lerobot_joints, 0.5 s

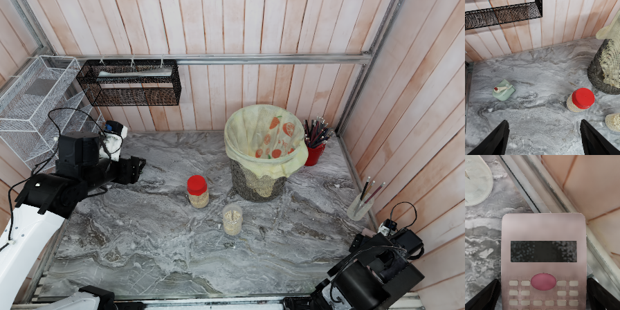R joints -60 79 25 -9 -11 -23, 165 -521 15, 41 -27 -87, -57 -82 -1, 93. L joints -16 66 77 -47 -1 0, 326 218 334, 78 -21 -59, -26 -97 -1, 75. Camera -121 -57 885, 64 -1 -77, -3 -100 -1
{"right_j1.pos": -60.3, "right_j2.pos": 79.3, "right_j3.pos": 25.0, "right_j4.pos": -8.9, "right_j5.pos": -11.1, "right_j6.pos": -22.9, "right_grip.pos": 99, "left_j1.pos": -15.6, "left_j2.pos": 65.9, "left_j3.pos": 76.5, "left_j4.pos": -47.1, "left_j5.pos": -1.2, "left_j6.pos": -0.1, "left_grip.pos": 80}

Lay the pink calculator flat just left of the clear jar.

{"right_j1.pos": -60.3, "right_j2.pos": 79.3, "right_j3.pos": 25.0, "right_j4.pos": -8.9, "right_j5.pos": -11.0, "right_j6.pos": -22.9, "right_grip.pos": 76, "left_j1.pos": -15.6, "left_j2.pos": 65.9, "left_j3.pos": 76.5, "left_j4.pos": -47.1, "left_j5.pos": -1.2, "left_j6.pos": -0.1, "left_grip.pos": 80}
